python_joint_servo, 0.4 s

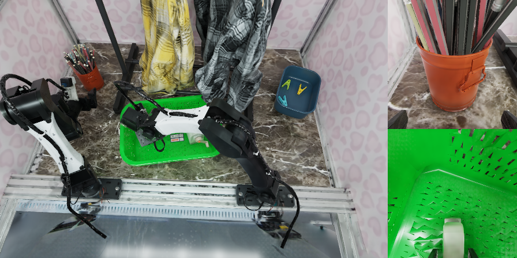R joints 68 124 88 -34 15 36, 219 126 24, 35 19 -92, 50 -86 1, 31. L joints 28 112 22 76 28 6, 389 424 72, 97 0 -23, 0 -100 1, 93. Camera -188 -47 857, 47 0 -88, 4 -100 2
right.servo_j([1.185, 2.170, 1.538, -0.597, 0.268, 0.621])
right.gripper.move(0.031)
left.servo_j([0.482, 1.951, 0.387, 1.320, 0.480, 0.110])
left.gripper.move(0.093)

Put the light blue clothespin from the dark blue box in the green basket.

right.servo_j([1.187, 2.127, 1.606, -0.711, 0.268, 0.622])
right.gripper.move(0.032)
left.gripper.move(0.094)
